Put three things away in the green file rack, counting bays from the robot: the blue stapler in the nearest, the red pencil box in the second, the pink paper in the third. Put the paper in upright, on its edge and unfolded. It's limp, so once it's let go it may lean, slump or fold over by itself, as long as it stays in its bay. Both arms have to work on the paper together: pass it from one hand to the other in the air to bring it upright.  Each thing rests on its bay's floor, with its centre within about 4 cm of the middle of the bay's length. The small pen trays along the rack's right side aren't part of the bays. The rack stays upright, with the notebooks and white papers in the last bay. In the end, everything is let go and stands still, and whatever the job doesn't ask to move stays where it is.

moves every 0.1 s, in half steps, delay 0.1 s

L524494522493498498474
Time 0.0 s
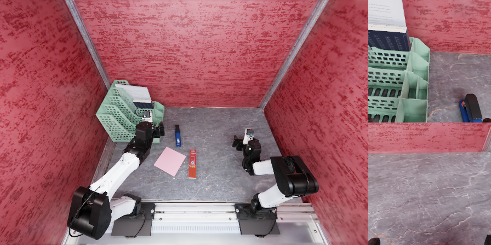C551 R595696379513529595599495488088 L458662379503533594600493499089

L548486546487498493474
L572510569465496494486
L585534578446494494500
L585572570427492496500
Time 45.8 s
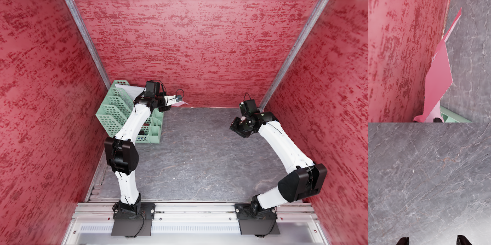C551 R571668371490589545584531456039 L481652414545560566515568428008

L353526527491498578493
L344538510487490573493
L339544503486484567493
L339544509490476554493
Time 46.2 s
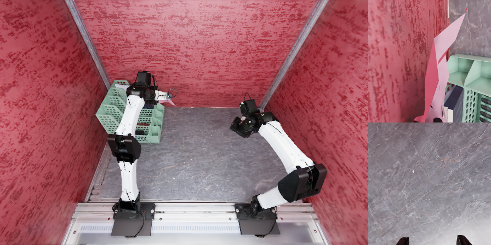C551 R571668371491589545584531456039 L459652422519570569492571430008

L343536522499470542493
L360528536506468525493
L380522546511470513493
L406512548514474504493
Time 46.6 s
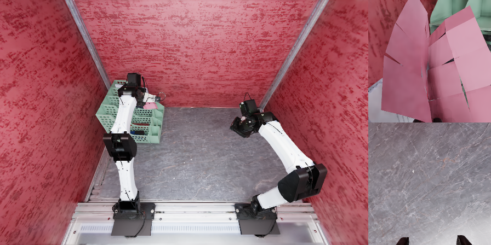C551 R571668371491589545584531456039 L435657425495572569488568428008

L422508546515478500493
L438496536513484496493
L448484529515488493493
L466480519513492494493
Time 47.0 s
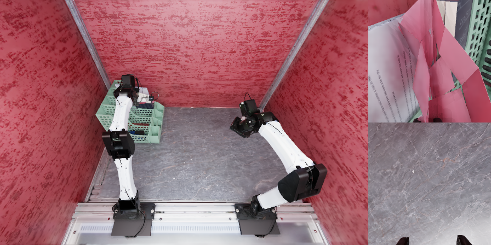C551 R571668371491589545584531456039 L423661430486570570493570429008

L483484512509494495493
L497488509506498494493
L501490508506498494493
L501492508505498494493
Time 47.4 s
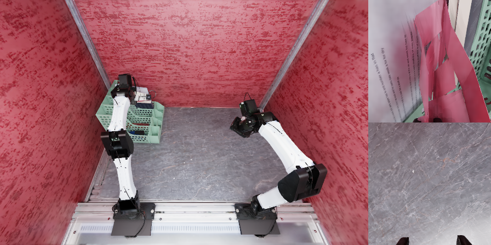C551 R571668371491589545584531456039 L419660431484568572495572431008

L501492508505498494493
L502494506505500494493
L501498504
hold
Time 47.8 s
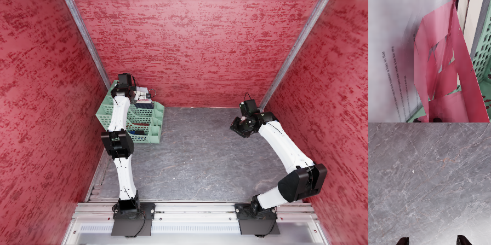C551 R571668371491589545584531456039 L420659432485566573496574432008

hold
hold
hold
hold
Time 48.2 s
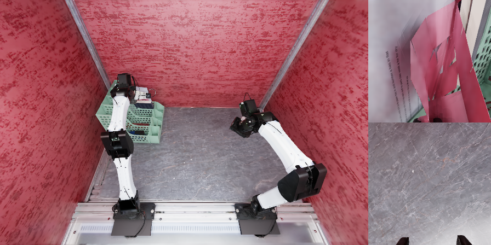C551 R571668371491589544584531456039 L420658432486566574497574433008

hold
L506496486496500501493
L510488472
L520478450492500501493
L528460430490500501493
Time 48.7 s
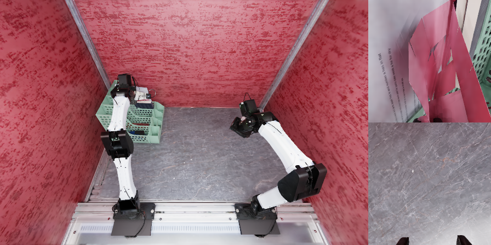C551 R571668371491589544584531456039 L420661432486568572497572431008

L535438418490500501493
L544432408488500502493
L553452403482500504493
L553476402476500503493
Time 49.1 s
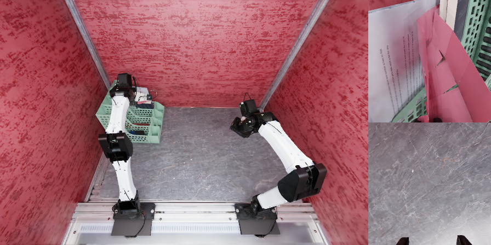C551 R571668371491589544584531456039 L424655423487571569498569428008

L551500404471500503493
L546510408470498503493
L539514416473498502493
L533512427478498503493
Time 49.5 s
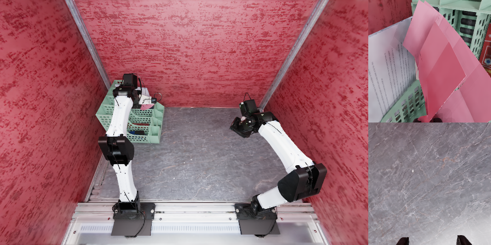C551 R571668371491589544584531456039 L432656413488579561497561421008

L524508438482498504493
L518500450487498504493
L511490461493498504493
L506484467495498506493
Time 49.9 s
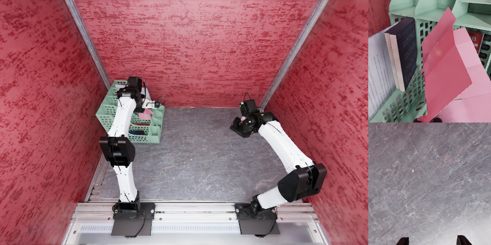C551 R571668371491589544584531456039 L436661408488584554497554416008

L503480470
L504476472
L506476471
L506476471
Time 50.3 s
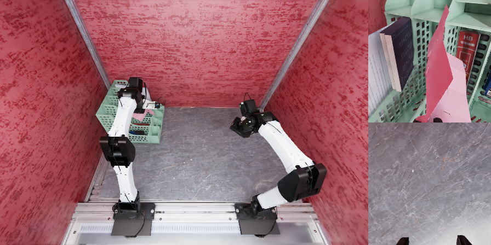C551 R571668371491589544584531456039 L436661407487584552498553415008

L505478475
L501486483
L498500492
L497510499
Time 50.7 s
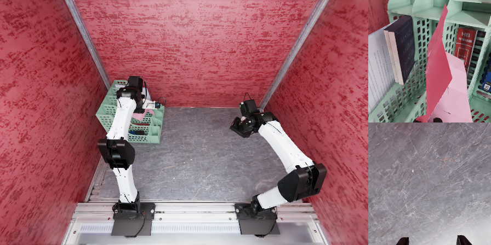C551 R571668371491589544584531456039 L437657404486584553496553415008

L499510503
L499506503
L499504504
L499504504
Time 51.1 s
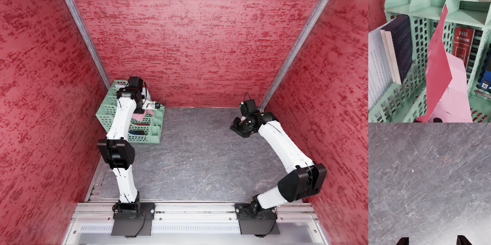C551 R571668371491589544584531456039 L436658404486584552496552415008

L499504504
L499504504
L499504504
L499504504
L499504504
L501504504
L501504504
L501502504
L500504485496500499493
L500502466491500499493
L500502433483500499493
L500500401475500500493
L501490376471500501493
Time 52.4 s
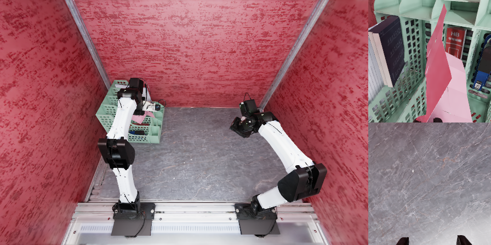C551 R571668371491589544584531456039 L436661400486587547496547412008

L501482363471500501493
L499490358468500499493
L500504355465500501493
L501526363458500501493
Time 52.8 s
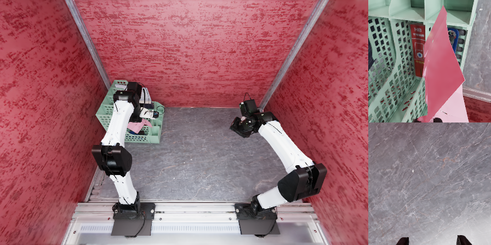C551 R571668371491589544584531456039 L436661383485593534496534406008

L501542372454500500493
L504556400454500500493
L503564424456502501493
L505556448465502501493
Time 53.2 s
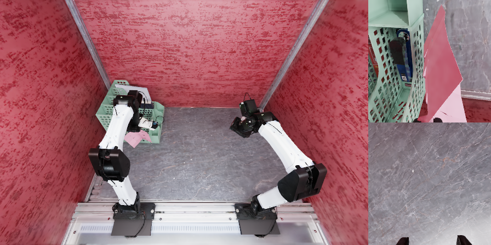C551 R571668371491589544584531456039 L435668368484598515497514401008

L506554465468502499493
L507548475473502500493
L505540477477502499493
L505524475481502500493
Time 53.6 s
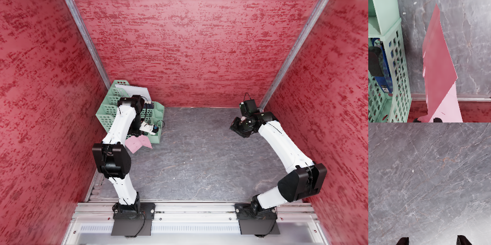C551 R571668371491589544584531456039 L435676366484599503497502400008

L505512475487502500493
L505506475489502499493
L505504475489502499493
L505502477489502499493
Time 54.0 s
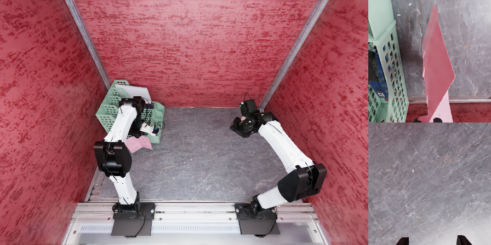C551 R571668371491589544584531456039 L435678366484599500497500400008

L505502477489502499493
L506502479491502499493
L505502484494500500493
L503502489
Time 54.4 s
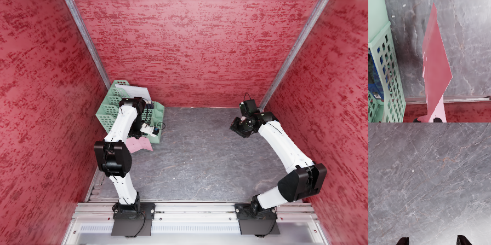C551 R571668371491589544584531456039 L436678364484599497496497400008

L503498495
hold
hold
hold
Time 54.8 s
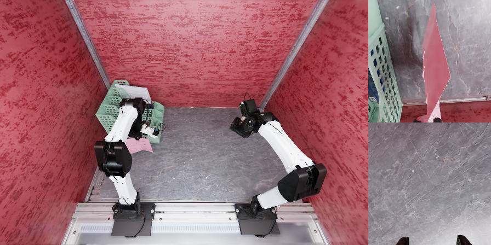C551 R571668371491589544584531456039 L436678363484599495496495400008

hold
hold
hold
hold
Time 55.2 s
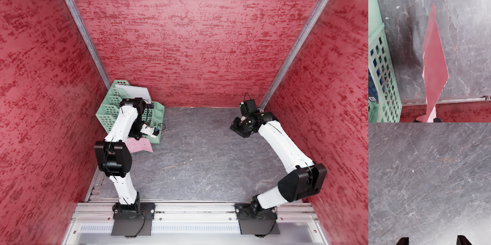C551 R571668371491589544584531456039 L436678363484599495496495400008

hold
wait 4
L504498518508500499493
L509498535512500498493
L512496559520500498493
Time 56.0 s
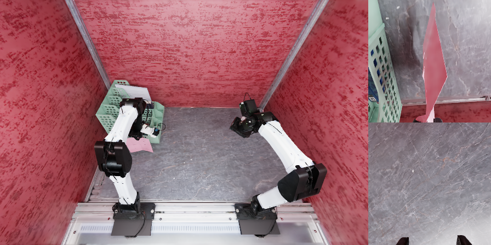C551 R571668371491589544584531456039 L436678363484599496496495400008

L516498577527500498493
L517504587529500499493
L516510591529500499493
L513504594533500498493
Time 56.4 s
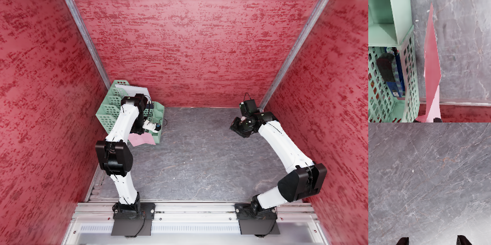C551 R571668371491589544584531456039 L439676372485598509496508400008

L510498599535498499493
L508490598537498499493
L509484600537498499493
L505472595538498501493
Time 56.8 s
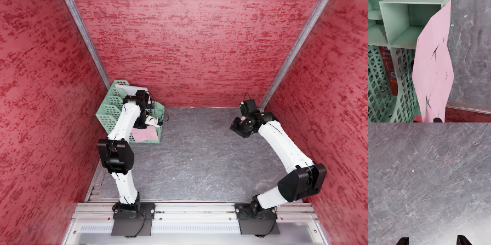C551 R571668371491589544584531456039 L441675383486596523496523403008

L503462589536498501493
L500452580534498500493
L496446575532498501493
L494458580528498502493
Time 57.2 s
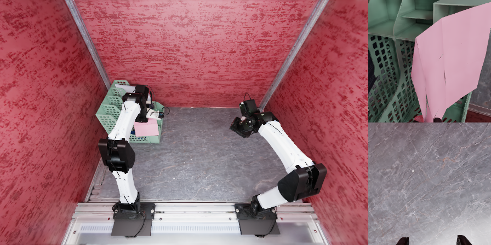C551 R571668371491589544584531456039 L442667393487591538496538408008

L491472585526498502493
L489492583520498502493
L487506578518498503493
L488506567516498503493
